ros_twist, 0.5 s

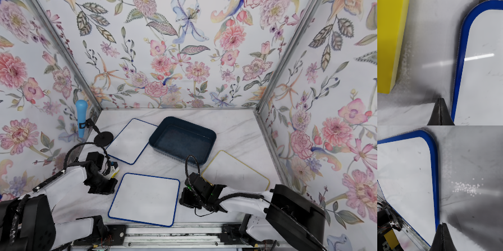R 127 -28 22, 7 62 -78, -12 -77 -62, 0. L 174 308 16, -2 -13 -99, -12 -98 13, 0. Camera -62 -58 794, 64 -1 -77, -1 -100 0

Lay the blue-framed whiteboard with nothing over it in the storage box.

right_twist: {linear: {x: 0.000, y: -0.001, z: -0.003}, angular: {x: 0.00, y: 0.00, z: 0.00}}
right_gripper: {position: 0.000}
left_twist: {linear: {x: 0.000, y: 0.000, z: 0.000}, angular: {x: 0.00, y: 0.00, z: 0.00}}
left_gripper: {position: 0.000}
